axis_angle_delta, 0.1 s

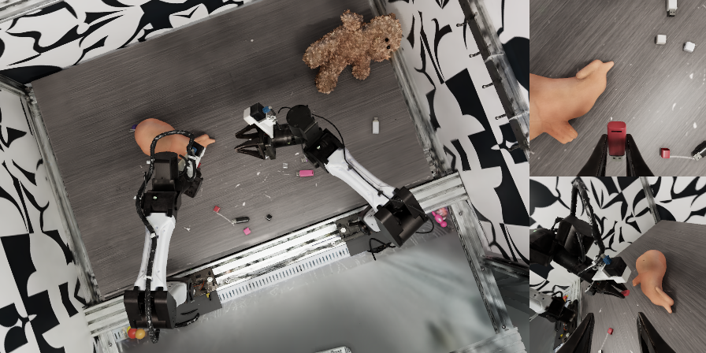R 334 -15 252, 22 95 -21, 79 -30 -53, 41. L 322 138 117, 27 -36 -89, -76 -65 3, 17. Camera 172 -28 1389, 5 -1 -100, -34 -94 0

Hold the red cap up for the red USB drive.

right position: 1.3 2.9 -3.6; rotation: -0.20 0.94 -0.29 23.0; gripper: 4.1
left position: 3.0 2.8 4.6; rotation: -0.65 -0.34 0.68 21.2; gripper: 1.0
